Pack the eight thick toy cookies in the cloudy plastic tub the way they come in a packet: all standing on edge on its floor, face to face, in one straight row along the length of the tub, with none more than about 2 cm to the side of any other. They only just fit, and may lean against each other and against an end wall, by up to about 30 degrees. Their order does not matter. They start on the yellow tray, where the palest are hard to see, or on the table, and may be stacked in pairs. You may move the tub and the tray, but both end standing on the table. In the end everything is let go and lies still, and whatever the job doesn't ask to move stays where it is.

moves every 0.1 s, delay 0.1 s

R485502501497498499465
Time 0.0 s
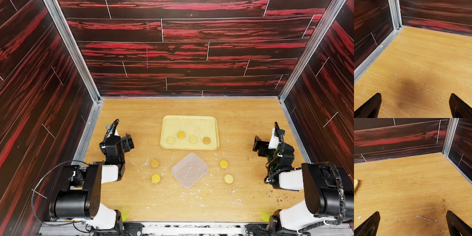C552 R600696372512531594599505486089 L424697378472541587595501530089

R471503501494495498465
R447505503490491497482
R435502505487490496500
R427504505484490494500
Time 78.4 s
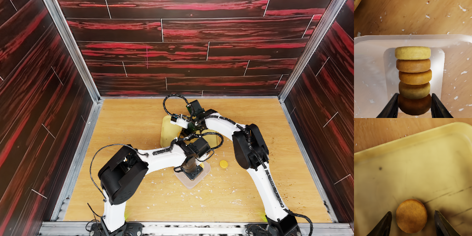C552 R502718394450584519535500594057 L513714339516598514564501423041

R497504499 L501505501
R498504498 L500503500
R498504498 L499503500
R498504498 L498503499
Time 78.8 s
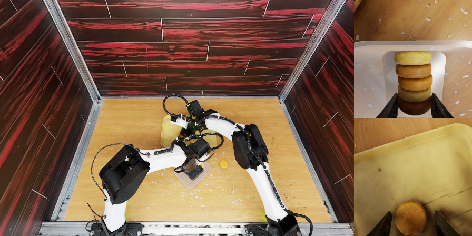C552 R501718395449584519535500594057 L514715340517597515564501423041

R499504498 L498503499
R500503499 L499502499
hold
hold
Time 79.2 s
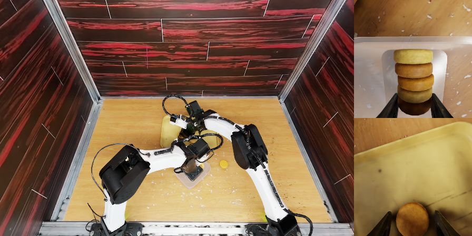C552 R501719394450584519536500593057 L513716340516598515564501423041

hold
R500501500500500500476 L500500500500501500514
R500501500500500500476 L500500500500501500511
R501501500500500500487 L500500500500501500507
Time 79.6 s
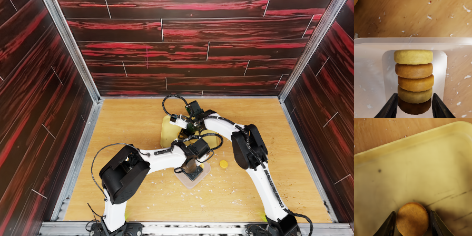C552 R501719394450584519536500593044 L514716340517597515564501423048

R501501500500500500493
R501501500500500500493
R501501499499500500493
R501487498497502502490 L499487499
R501473497495504504490 L499473499
R507460485489509509504 L498451499501501498500
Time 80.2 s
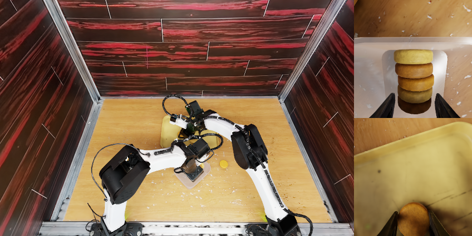C552 R501719394450584519537501593040 L513716339516598514564501423052

R512446473484514514500 L501430501504501495500
R519441457480518519490 L503431504511503485500
R523437453479521523490 L504443505516505478500
R522440452480523526504 L503462505519507473513
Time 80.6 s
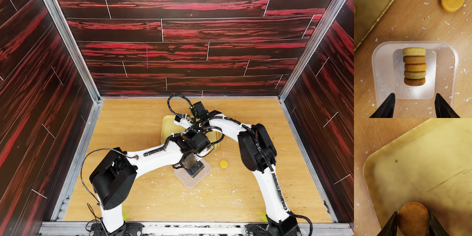C552 R506713384446583511549520585040 L513701340522596519563501423052

R519446453480523527500 L507472509521508471513
R518451453479523527490 L514471516524508467507
R517452454479523527490 L521462520527509464500
R517451456480523527504 L524455521529510461500
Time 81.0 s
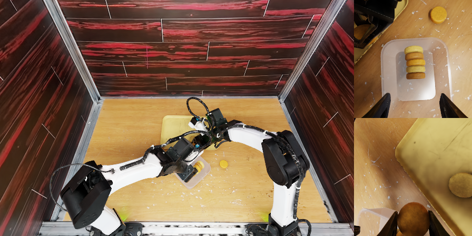C552 R515703366433574509562548562040 L510700338543585530559499419064

R517451457481522527500 L525450522530510460500
R513455465485518524490 L528450523530510461500
R510460472488515521490 L531450523529510463500
R503469486493509515504 L537455525524508470500
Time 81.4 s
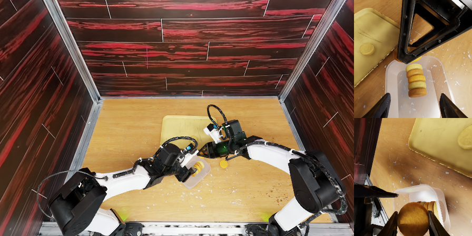C552 R521694351422561513561571535040 L513697342567561541554498416064

R500478494497504510500 L539466525519506479500
R498483500500501507490 L530470518514504485500
R499486499501500505490 L521468513511503488500
R500487499502500504504 L515464509510503489500
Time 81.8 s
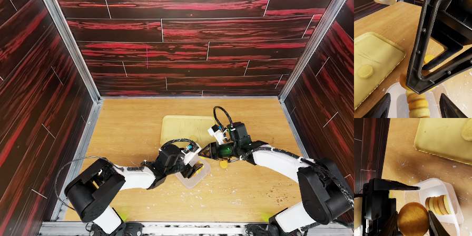C552 R522690349418556515558577527040 L519696347576547544551499414064

R500488499502499504500 L513468507509503491500
R501489499503499504490 L511472505507503493500
R500491499503499503490 L510474505506502493500
R500495498502499501504 L508478504506502494500
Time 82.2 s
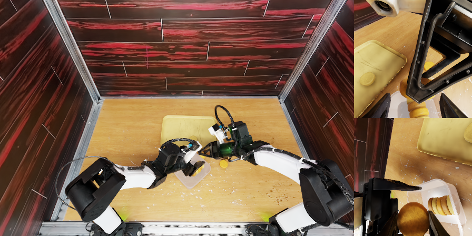C552 R522688349417553516555578528040 L521693349579542545550500413064

L505485501504502496500
R500501499500500500490 L502491500502501498500
L501495500
L500496500
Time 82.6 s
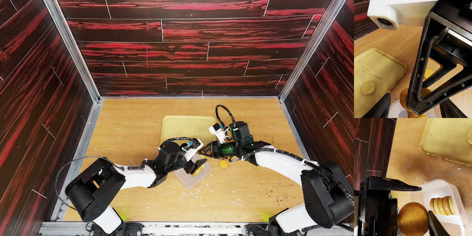C552 R522687349416552516555579529040 L523689349581537545548501413064

R500501500500500499504 L500497500
L500498500
R500500500500500500490
hold
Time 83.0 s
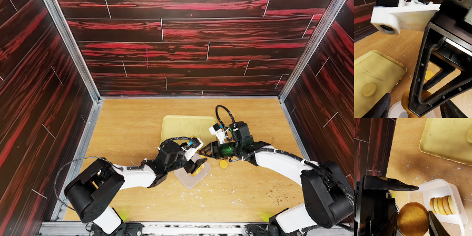C552 R522687349416552516555579529040 L523688349581536546548501413064

hold
R500500500500500500504 L499502499
L499502499
R500500500500500500490
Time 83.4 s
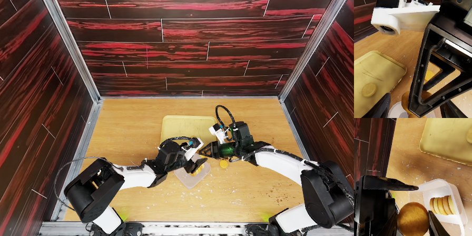C552 R522687349416552516555579529040 L523687349582536546548501413064

L499502499
L499503500
R500500500500500500504 L499502500
hold
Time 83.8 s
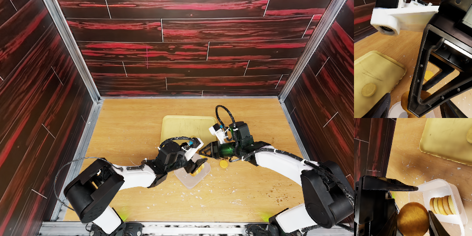C552 R522687349416552516555579529040 L523687349582536545548501412064

R500500500500500500490
hold
hold
R500500500500500500504
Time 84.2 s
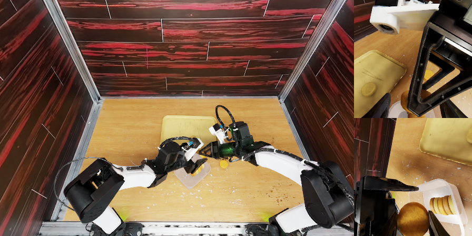C552 R522687349416552516555579529040 L523688349581536545548501412064

L500500500500500500470
R500500500500500500490 L500500500500500500470
L500500500500500500484
L498501502500499500494
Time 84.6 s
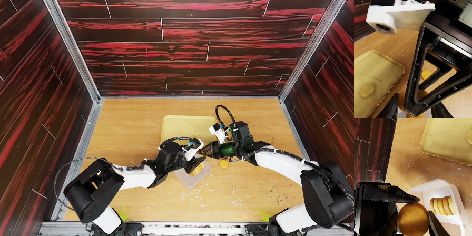C552 R522687349416552516554579529040 L524688348582536544547501412041

R500501500499500499504 L498501502500499500494
L499501501500499500494
R500501500499500499490 L499501501500499500504
hold
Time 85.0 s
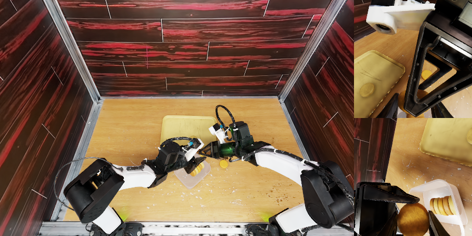C552 R522687349416552516554579529040 L524688348582536544547501412041

R500501500499500499517
R500501500499500499518
R500500501500500500513
R500499502
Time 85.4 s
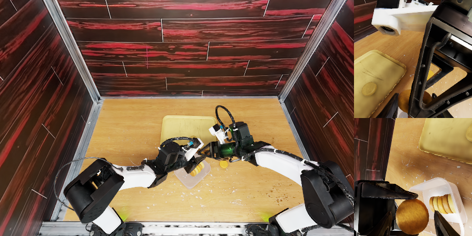C552 R522688348417553515555579528057 L523688349581536546549502413041

R499498503 L501500498
R499498503 L501500498
R509492501 L501500498
R520486500502500500500
R518491511503498490500 L494505494498501503500
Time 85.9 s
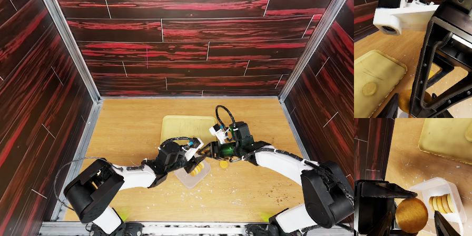C552 R523687349417553516555579528057 L523688349581536546549502413041

R511497521504495481500 L488509489496500505500
R498512531505493472500 L482512484490498513500
R495533533503494465500 L479513480486496519500
R495548529500494461500 L479517481481493526500
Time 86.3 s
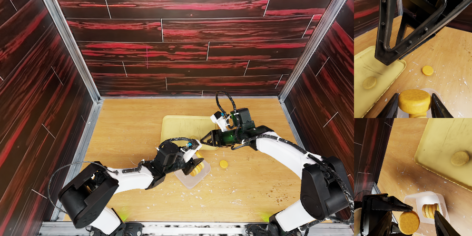C552 R524681360424562519565567536057 L520688347579542545550501413041

R497548530500495459500 L481520482479492529500
R500545534502496459500 L481527483476491532500
R501542535503496458500 L476535482475490534500
R504549532503496459500 L475539482474489535500
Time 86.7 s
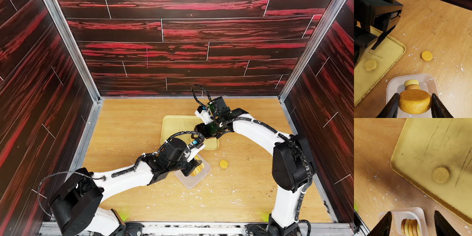C552 R518691374449584518581540543057 L518688343565564541554500416041

R506556530502496459500 L475542481474489536500
R511558519500497465500 L475538482477491532500
R514554512499498471500 L476531483481492527500
R517537501498499480500 L479522486486494520500
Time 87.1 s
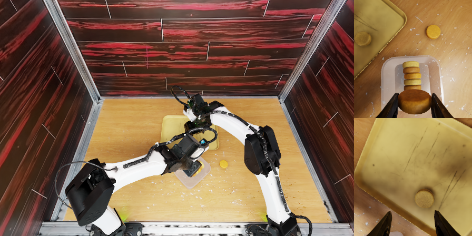C552 R514704386476595521587512548057 L515696340541586531561499420041

R515521498498500487500 L483514489491496514500
R511510496499500492500 L488509492494497509500
R508508496499500494500 L491507495496498507500
R507509496498500495500 L494505496497499505500
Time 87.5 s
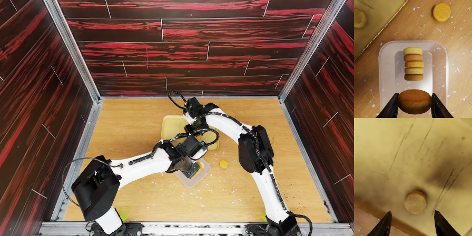C552 R516710387485597520587503549057 L512699338531592525563500423041

R506509495498500495500 L495505497498499505500
R505508495498500496500 L496504498498499504500
R503508496498500497500 L497504498499499503500
R502507497 L498502499
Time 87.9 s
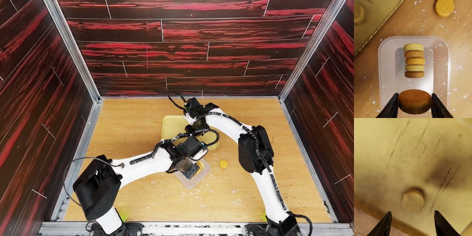C552 R517710387488597520587501549057 L511700338528593524564501423041

R501506498
R501504499
hold
hold
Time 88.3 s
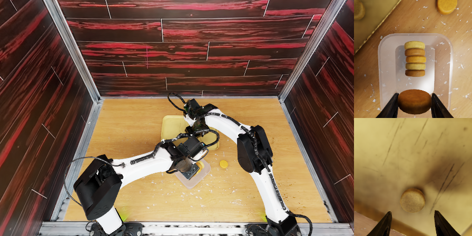C552 R518712386490598518587500549057 L510700337526593524564502423041

hold
R498506502 L501513500
R497512504 L501525499
R496516505 L501535499
R496518506 L500539498
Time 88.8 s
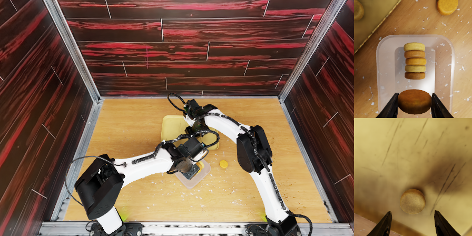C552 R518713386490598518587500549057 L511703338527593524564502423041

R496514506 L502532501
R496510506 L505524504
R496507506 L505517504
R497506505 L503514503
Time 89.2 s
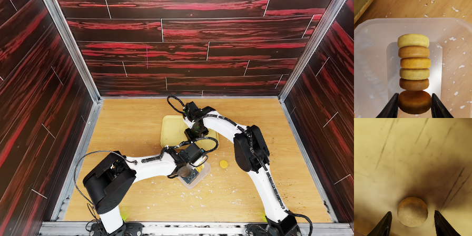C552 R517718387490598517587500549057 L511713337525594523564502423041

R497505504 L501511501
R498503503 L499508500
R498502503 L498507500
R498502503 L498506499
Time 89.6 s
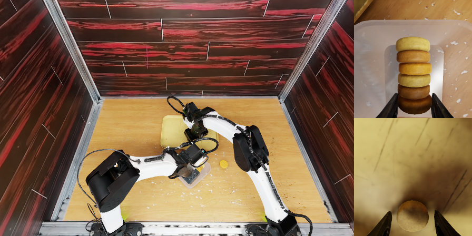C552 R517719387490598518587500549057 L512715338527593524564501423041

R498501503 L497506499
R499502502 L497506498
R499502501 L497505498
L498504499
